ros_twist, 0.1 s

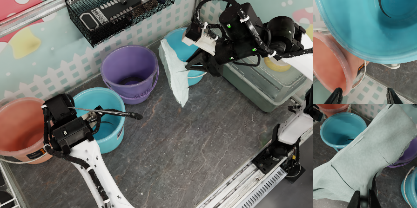R 322 -87 392, 59 50 -64, 65 -76 0, 9. L 425 295 242, 52 10 -85, -84 -13 -53, 47. Camera 7 286 962, 41 -32 -86, -62 -79 0

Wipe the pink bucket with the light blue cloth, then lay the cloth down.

right_twist: {linear: {x: 0.000, y: 0.000, z: 0.000}, angular: {x: 0.00, y: 0.00, z: 0.00}}
right_gripper: {position: 0.000}
left_twist: {linear: {x: 0.075, y: 0.121, z: 0.005}, angular: {x: -0.03, y: -0.02, z: 0.09}}
left_gripper: {position: 0.053}
